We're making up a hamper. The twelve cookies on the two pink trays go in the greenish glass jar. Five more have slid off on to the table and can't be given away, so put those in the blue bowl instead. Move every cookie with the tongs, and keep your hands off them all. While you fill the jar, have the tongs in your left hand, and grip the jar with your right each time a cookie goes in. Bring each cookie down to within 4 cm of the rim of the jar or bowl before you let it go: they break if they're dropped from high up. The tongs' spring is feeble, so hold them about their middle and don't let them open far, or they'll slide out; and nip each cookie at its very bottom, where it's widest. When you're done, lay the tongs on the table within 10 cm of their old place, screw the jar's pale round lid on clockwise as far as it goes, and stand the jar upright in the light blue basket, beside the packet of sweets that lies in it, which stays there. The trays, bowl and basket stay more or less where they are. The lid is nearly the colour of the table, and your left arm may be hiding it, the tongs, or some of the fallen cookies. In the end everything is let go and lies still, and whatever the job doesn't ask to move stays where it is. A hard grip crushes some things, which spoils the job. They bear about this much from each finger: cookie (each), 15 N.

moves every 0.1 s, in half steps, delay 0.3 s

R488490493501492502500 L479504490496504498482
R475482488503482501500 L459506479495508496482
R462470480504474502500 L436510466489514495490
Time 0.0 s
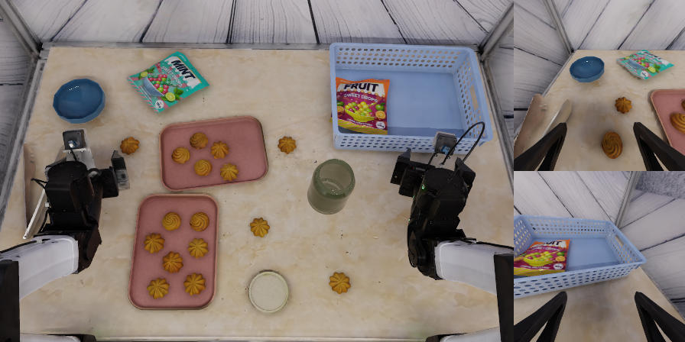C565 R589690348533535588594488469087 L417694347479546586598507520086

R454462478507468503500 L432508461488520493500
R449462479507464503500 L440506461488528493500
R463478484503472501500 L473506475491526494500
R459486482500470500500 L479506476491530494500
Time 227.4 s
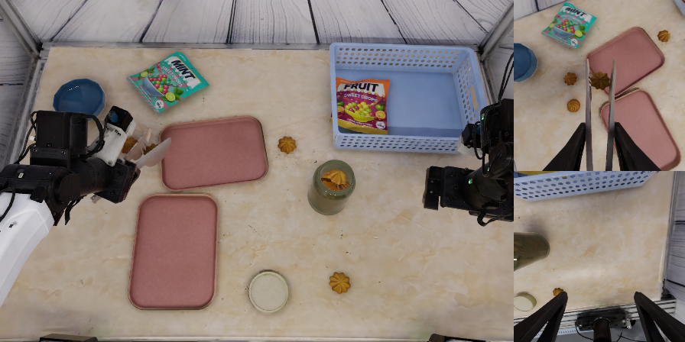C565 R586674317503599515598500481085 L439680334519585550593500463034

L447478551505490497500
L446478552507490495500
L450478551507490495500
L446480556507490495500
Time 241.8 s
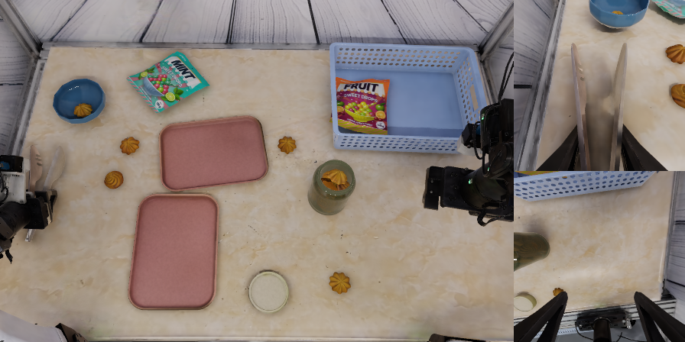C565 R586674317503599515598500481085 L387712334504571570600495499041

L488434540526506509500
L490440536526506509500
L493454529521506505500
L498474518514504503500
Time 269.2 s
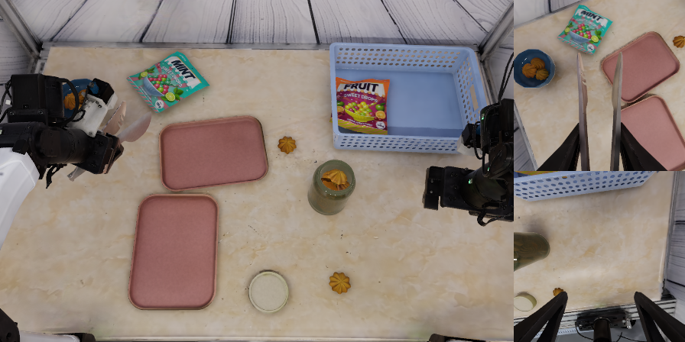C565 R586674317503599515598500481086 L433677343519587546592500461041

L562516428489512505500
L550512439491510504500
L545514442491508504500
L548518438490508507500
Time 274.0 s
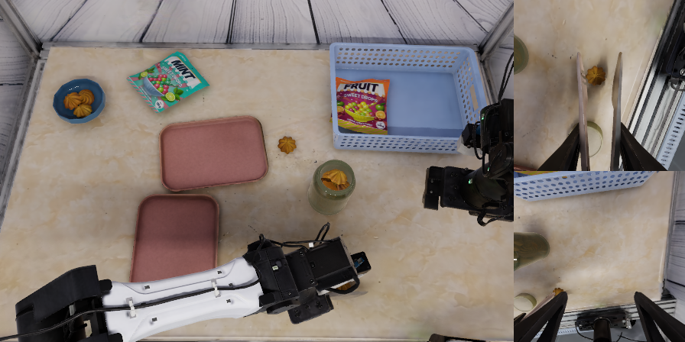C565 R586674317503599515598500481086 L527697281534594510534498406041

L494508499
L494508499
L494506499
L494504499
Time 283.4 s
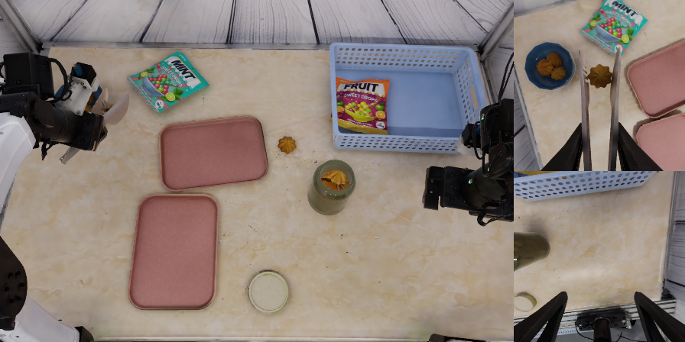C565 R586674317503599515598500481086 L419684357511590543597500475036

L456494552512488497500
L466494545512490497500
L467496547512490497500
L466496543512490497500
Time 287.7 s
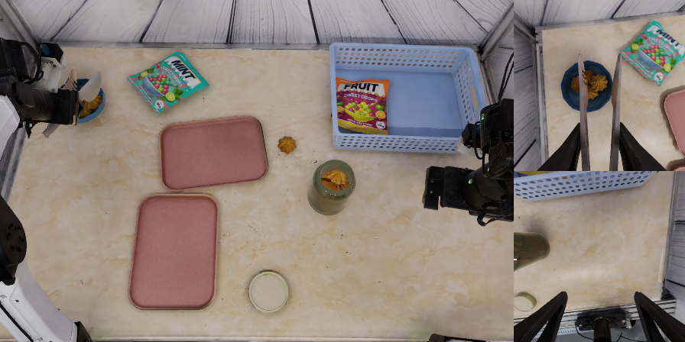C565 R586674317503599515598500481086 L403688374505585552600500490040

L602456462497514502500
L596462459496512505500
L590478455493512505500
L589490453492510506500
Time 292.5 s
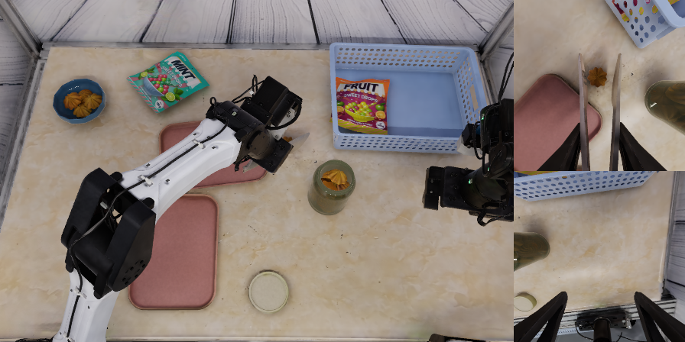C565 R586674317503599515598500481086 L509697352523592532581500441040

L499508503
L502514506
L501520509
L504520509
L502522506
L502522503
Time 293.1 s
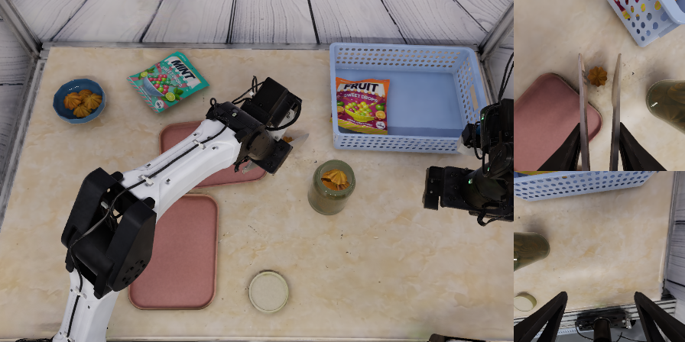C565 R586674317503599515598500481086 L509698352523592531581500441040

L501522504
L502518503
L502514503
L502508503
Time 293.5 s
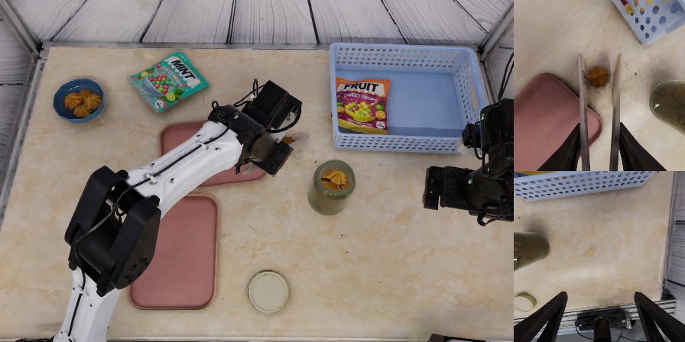C565 R586674317503599515598500481086 L509701352523592531581500441040

L501504504
L502504503
L502504503
L501504502
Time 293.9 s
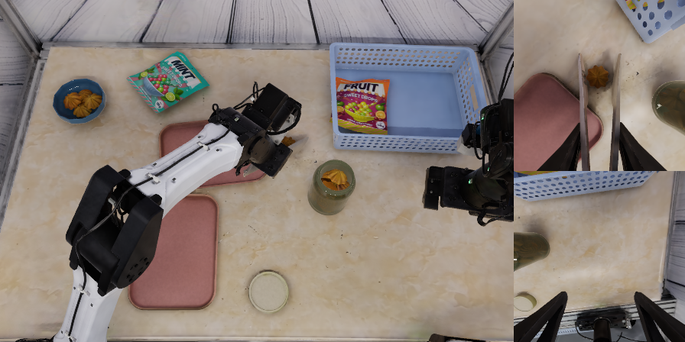C565 R586674317503599515598500481086 L509702352523592531581500441040

hold
hold
hold
L501500502500500500495
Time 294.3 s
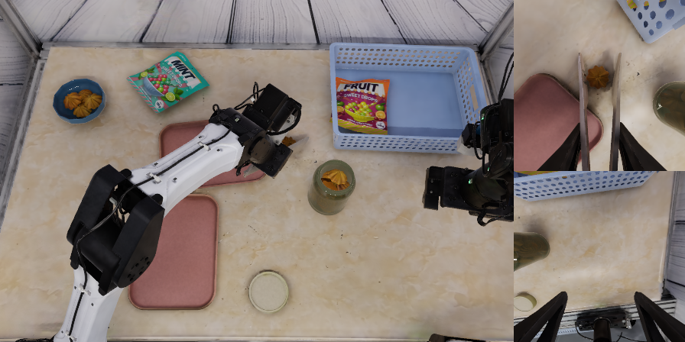C565 R586674317503599515598500481086 L509703352523592531581500441040

L501500502500500500495
L501500502500500500494
L500498500500500500494
L501496502500500500495
L501498502500500500495
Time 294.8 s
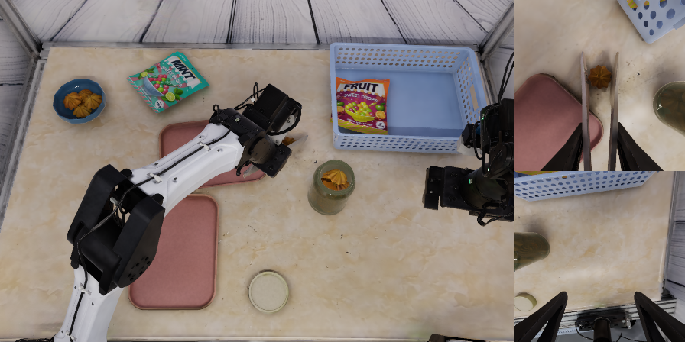C565 R586674317503599515598500481086 L509703352523592531581500441036

L501498502500500500507
hold
hold
hold
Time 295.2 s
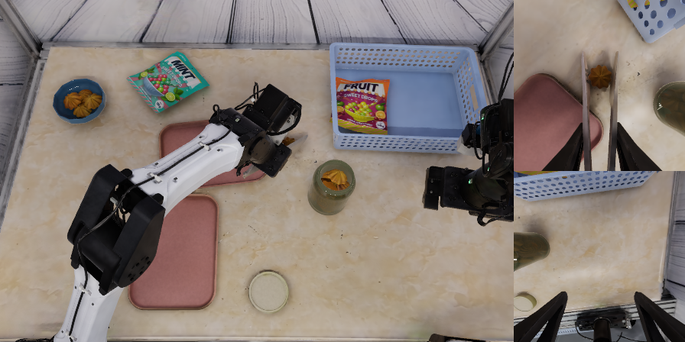C565 R586674317503599515598500481086 L509703352523592531581500441034

L499472498
L497446499
L470424501502496499500
L440412505502492499500
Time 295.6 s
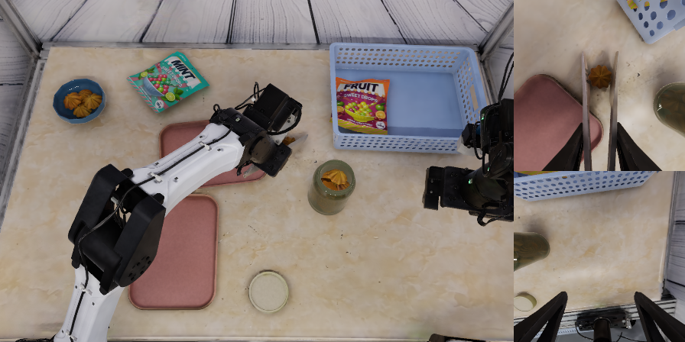C565 R586674317503599515598500481086 L509703352523592531581500441034

L410420503502488499500
L396418508505486497500
L407430503507488495500
L415444500507490495500
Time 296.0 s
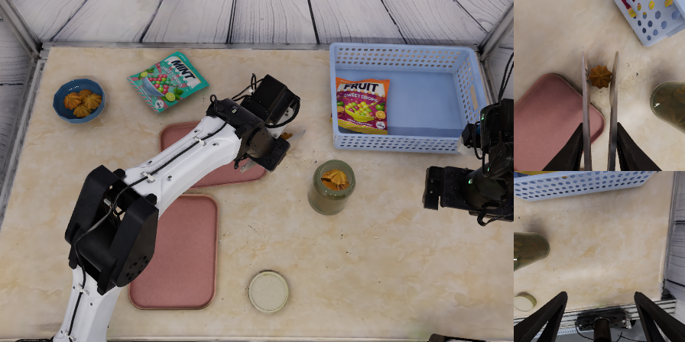C565 R586674317503599515598500481086 L506697353521593531582501442034

L418454498505490497500
L423458497504492495500
L419454502507490493500
L415454503508490494500
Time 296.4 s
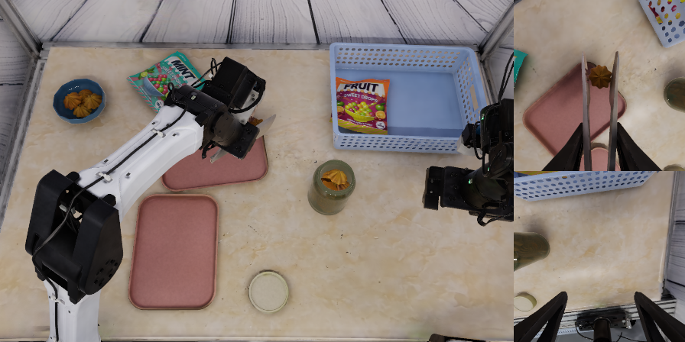C565 R586674317503599515598500481086 L491690355518592534586501449034

L423456501510490493500
L424456506510490493500
L422458507510490493500
L427460506510492493500
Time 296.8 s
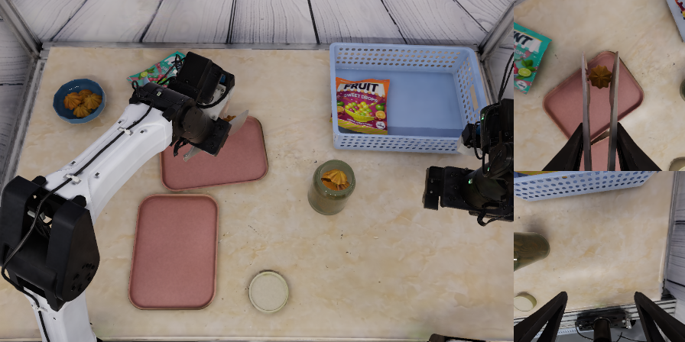C565 R586674317503599515598500481086 L477688356516593535590501456034

L421462505512492492500
L421462505513492494500
L427462504513492494500
L425462508513492494500
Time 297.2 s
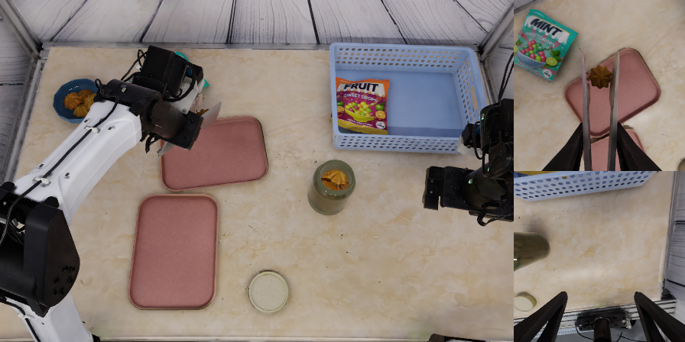C565 R586674317503599515598500481086 L464686358514592537593501463034

L424464509513492494500
L427466506511492495500
L424468506511492495500
L426470505512492497500
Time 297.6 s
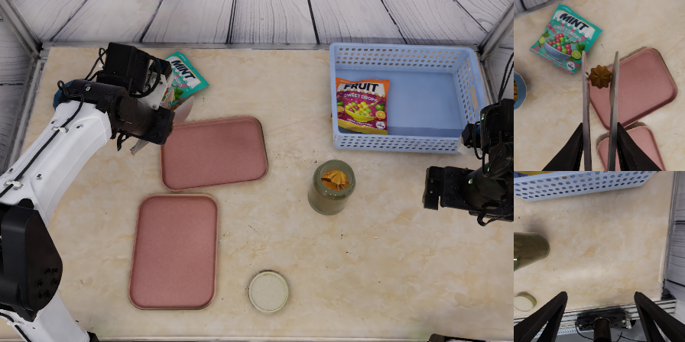C565 R586674317503599515598500481086 L451684359512591539595501469034

L430470504514494495500
L427472504514492495500
L425470508514492495500
L431470509514492495500
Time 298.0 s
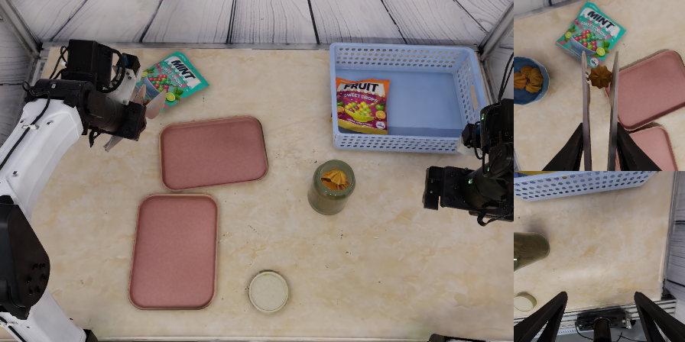C565 R586674317503599515598500481086 L437684361509591541597501477034

L427474511514492495500
L426476512513492498500
L430478514513494498500
L428484518513494498500
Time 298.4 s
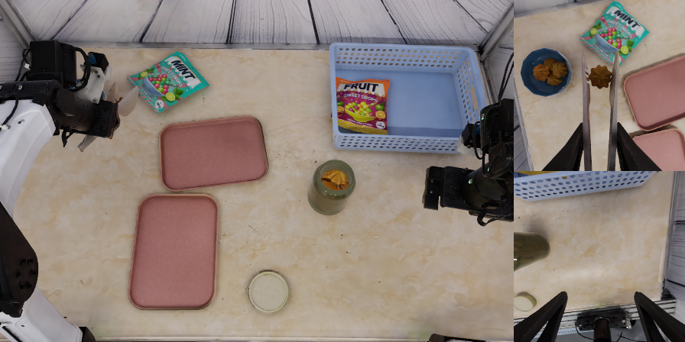C565 R586674317503599515598500481086 L424684362507590543599500484034

L425490525513492498500
L430494526512494497500
L436502524512494497500
L449502521512496497500
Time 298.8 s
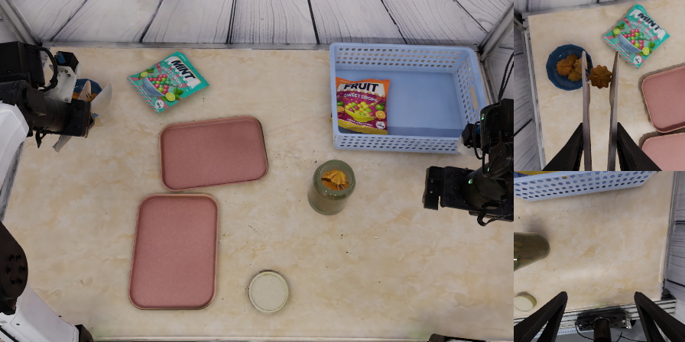C565 R586674317503599515598500481086 L412683362504589545600500490034

L460500520512498499500
L469498521512500499500
L475496520512500499500
L481492518512500499500
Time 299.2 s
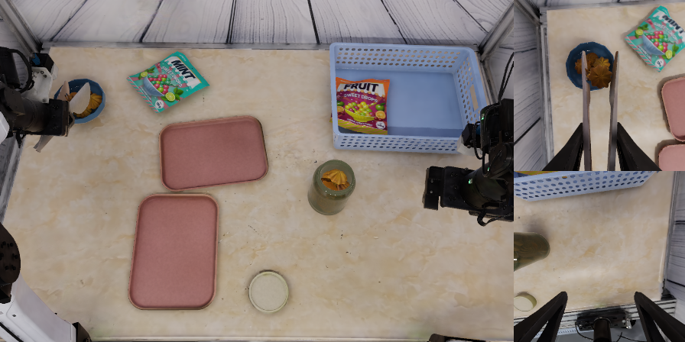C565 R586674317503599515598500481086 L401686364502589546600500496034

L484490516512500499500
L489494515511502498500
L490500514509502499500
L491506511508502497500
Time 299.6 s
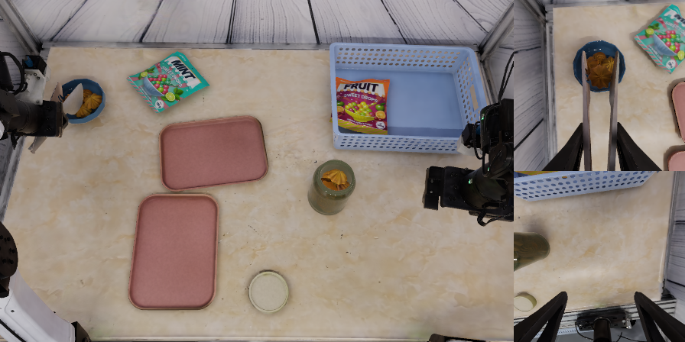C565 R586674317503599515598500481086 L397688365501588547600500498034

L490506510508500497500
L494502509508500497500
L496500505508502497500
L499500503506502498500
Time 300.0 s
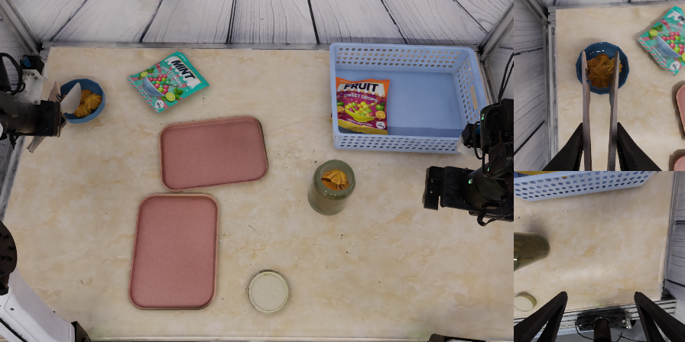C565 R586674317503599515598500481086 L396689366501588548600500498034

hold
hold
hold
hold
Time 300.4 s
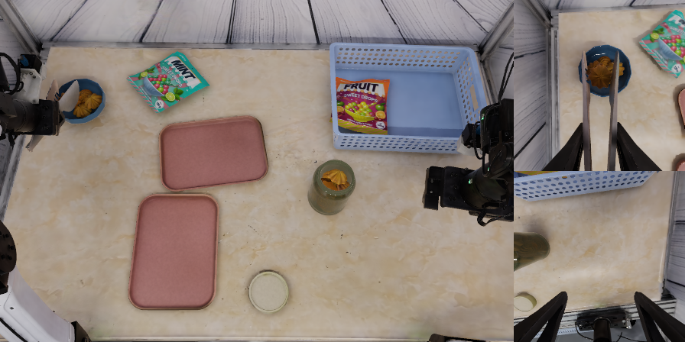C565 R586674317503599515598500481086 L394689367500587549600501499034

L501496502
L501492502
L501492502
L500492500
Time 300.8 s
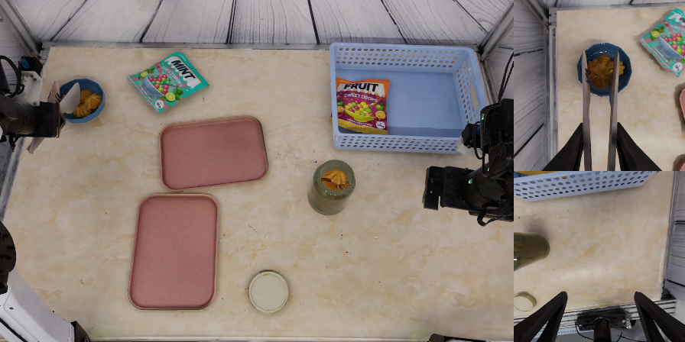C565 R586674317503599515598500481086 L395691366501587550600500498034

L500492500
L500492500
L500492500500500500514
L500494500500500500506
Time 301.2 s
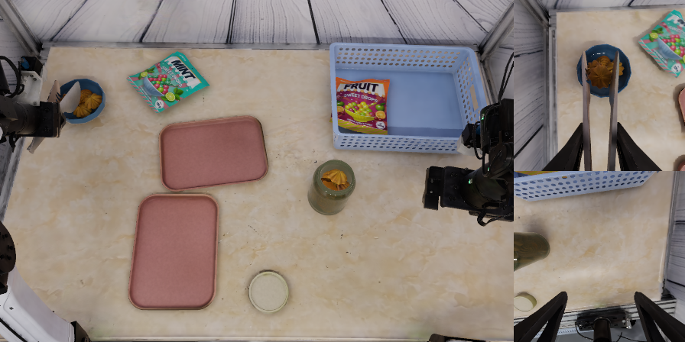C565 R586674317503599515598500481086 L395691367502586550600499498034

L500494500
L500494500500500500495
L500492500
L500492500
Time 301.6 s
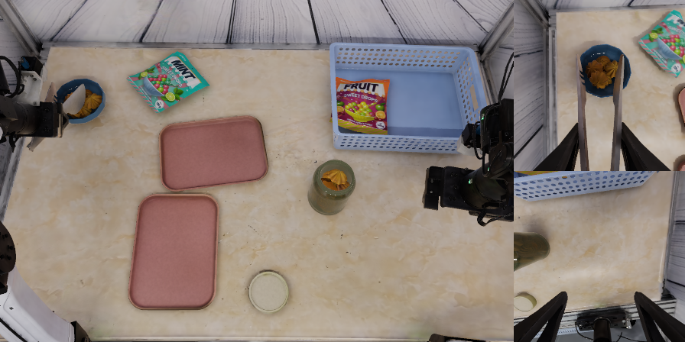C565 R586674317503599515598500481086 L395691367502586550600499498043

L500494500
L500470500
L498448501
L489450473513500501500
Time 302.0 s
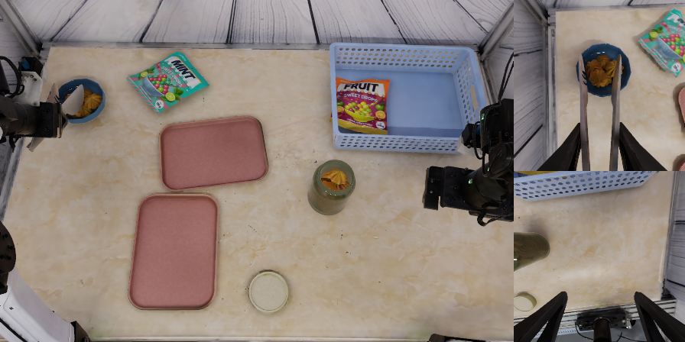C565 R586674317503599515598500481086 L395691366502587550600499498040

L480464443522500500500
L478488425523500499500
L477516431524500500500
L481534448530504501500
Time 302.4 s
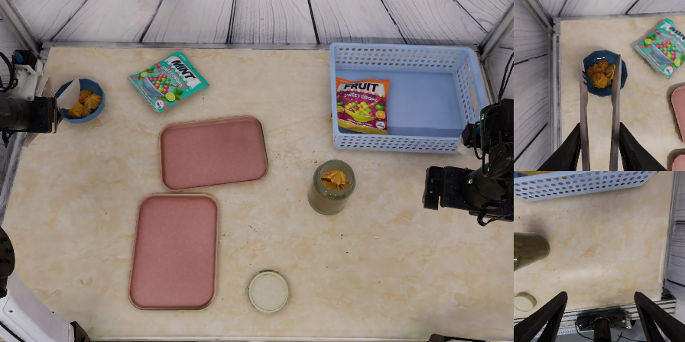C565 R586674317503599515598500481086 L394685365502585553600499498040

L485546450530506501500
L481546455533506502500
L478540461535506505500
L480538467535506505500
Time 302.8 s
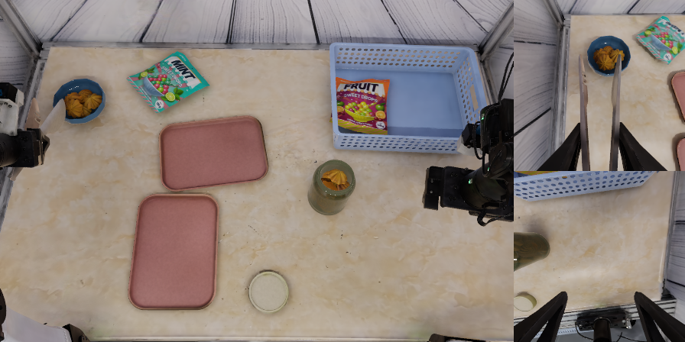C565 R586674317503599515598500481086 L390688350502580560600498500040

L484544472533508506500
L488546482531508506500
L491544487528508505500
L496532498521508505500
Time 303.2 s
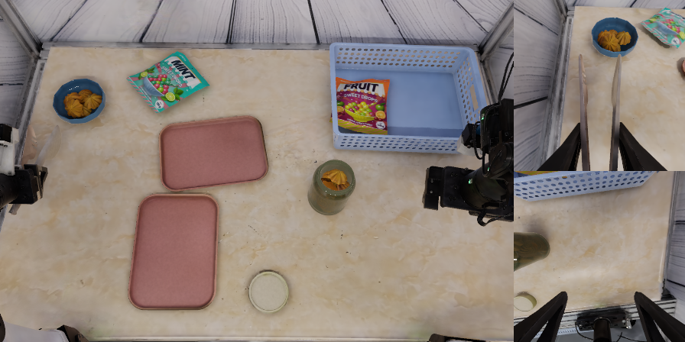C565 R586674317503599515598500481086 L387698339502573568600497501040

L501538504514506503500
L505538507509506503500
L505546504506504501500
L508542497
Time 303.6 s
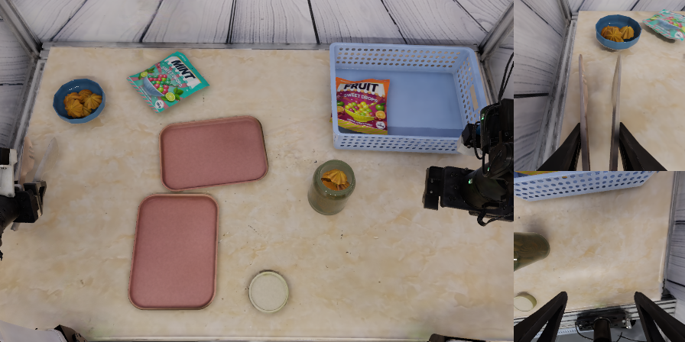C565 R586674317503599515598500481086 L385703336501566575600499500040

L508538497
L508534497
L508538497
L510542493
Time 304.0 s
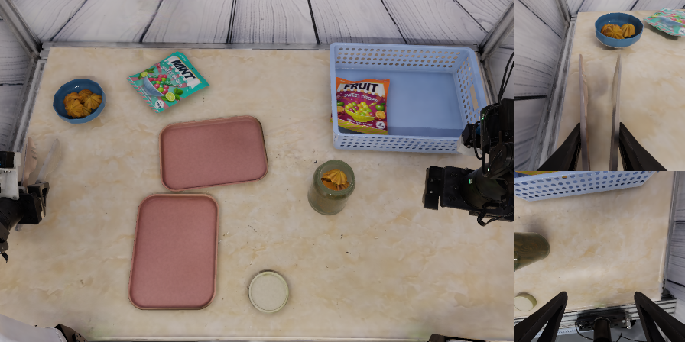C565 R586674317503599515598500481086 L384707337501564577600500499040

L510544493
L512542492
L512536492
L512528492
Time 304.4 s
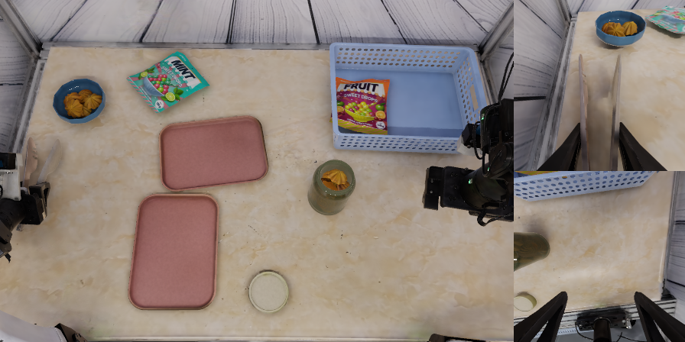C565 R586674317503599515598500481086 L384709337500563578600501499040

L510526490
L510526490
L512528489497502495500
L512528489497502495500
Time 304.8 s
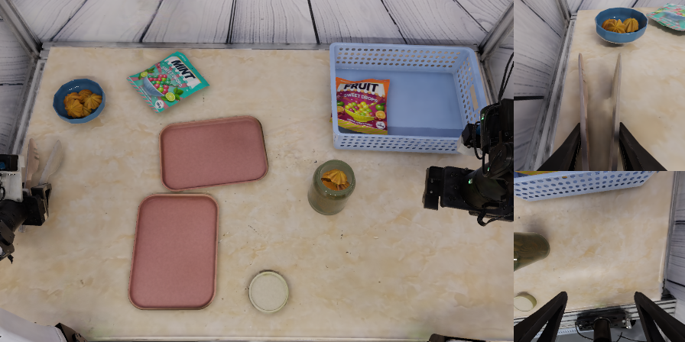C565 R586674317503599515598500481086 L384710337500563578600501499040

L510524490
L508516494
L507510495
L505510494
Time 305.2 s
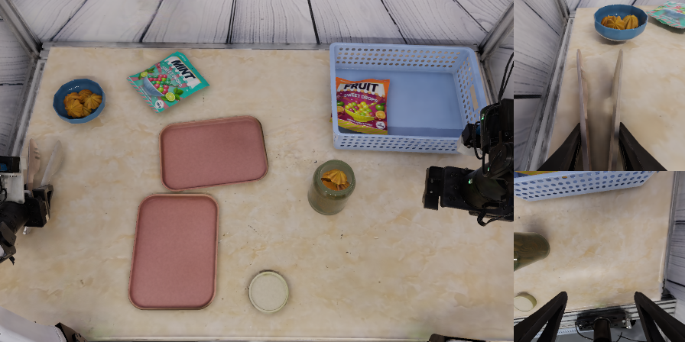C565 R586674317503599515598500481086 L384712337501563578600501498040

L505510494
L504510495
L504508495
L504506495
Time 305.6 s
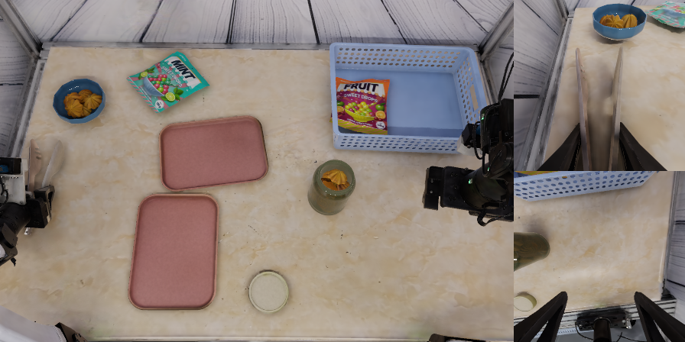C565 R586674317503599515598500481086 L385713337502562578600500498040

L502504496
L502506496
L502504496
hold
hold
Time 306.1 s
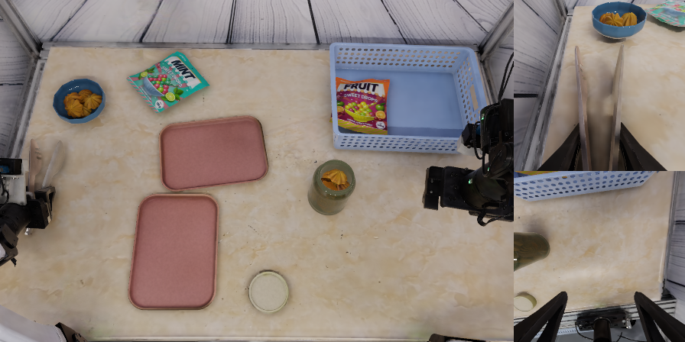C565 R586674317503599515598500481086 L385713337502563578600500497040

hold
hold
hold
L500500500500500500540
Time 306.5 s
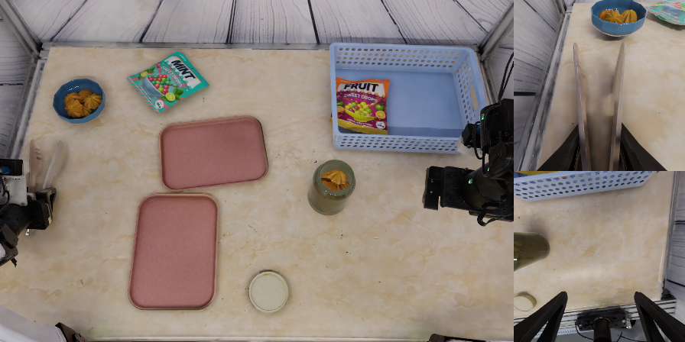C565 R586674317503599515598500481086 L385714336503563577600499497040

L500500500500500500540
L497500499500500500528
L497500499500498500507
hold
hold
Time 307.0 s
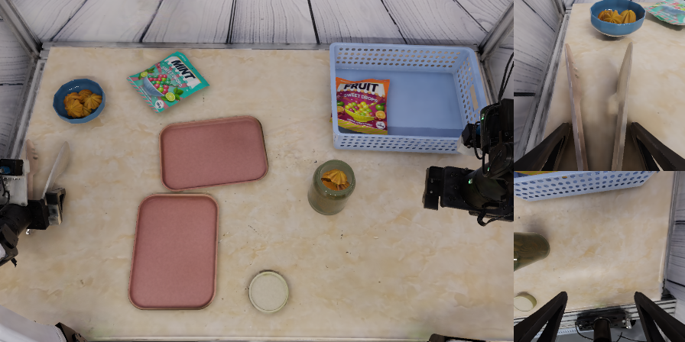C565 R586674317503599515598500481086 L386714336503563577600499497081

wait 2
L497476499
L498450501
L516412491498504501500
L532376490499512503500
